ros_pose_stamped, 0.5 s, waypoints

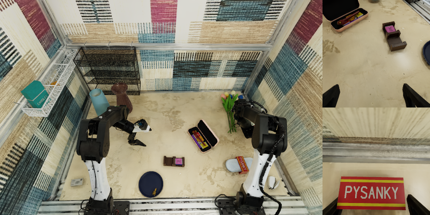R 395 -484 32, 0 -64 -77, -100 -1 1, 92. L 329 133 86, -20 -79 -58, -95 29 -8, 92. Camera -108 54 875, 63 0 -77, -1 -100 -1
right_pose: {position: {x: 0.3955, y: -0.4840, z: 0.0316}, orientation: {x: 0.669, y: -0.660, z: 0.238, w: 0.244}}
right_gripper: {position: 0.0918}
left_pose: {position: {x: 0.3291, y: 0.1333, z: 0.0859}, orientation: {x: 0.513, y: -0.724, z: 0.301, w: 0.348}}
left_gripper: {position: 0.0915}

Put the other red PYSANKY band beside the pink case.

right_pose: {position: {x: 0.4014, y: -0.4861, z: 0.0316}, orientation: {x: 0.669, y: -0.662, z: 0.241, w: 0.238}}
right_gripper: {position: 0.0923}
left_pose: {position: {x: 0.3294, y: 0.1333, z: 0.0862}, orientation: {x: 0.513, y: -0.725, z: 0.302, w: 0.346}}
left_gripper: {position: 0.0924}
